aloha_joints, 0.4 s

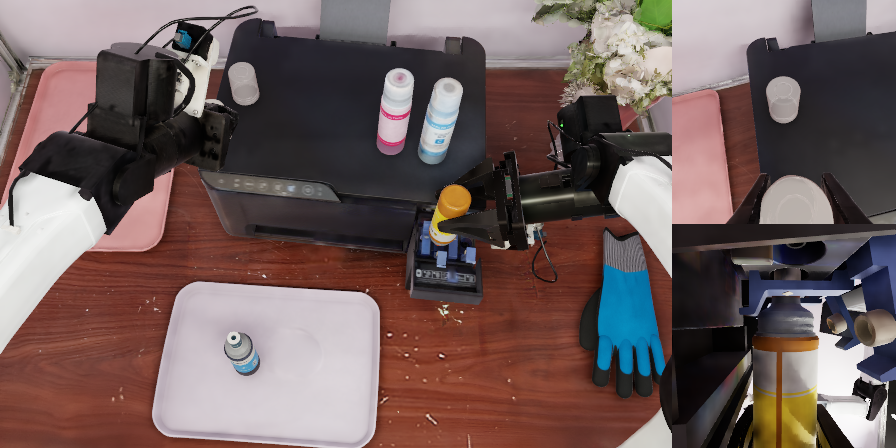R joints 3 100 76 -56 -68 101, 337 -141 202, 5 93 -37, -100 5 1, 36. L joints -20 92 81 -27 0 -1, 447 146 249, 74 -26 -62, -33 -94 1, 36. Camera -4 1 830, 46 -1 -89, -1 -100 0
[-0.349, 1.603, 1.418, -0.468, -0.006, -0.014, 0.38, 0.048, 1.752, 1.332, -0.978, -1.186, 1.761, 0.37]

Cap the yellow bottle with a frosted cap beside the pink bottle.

[-0.520, 1.466, 1.495, -0.683, -0.158, -0.232, 0.21, 0.051, 1.754, 1.329, -0.975, -1.171, 1.763, 0.21]
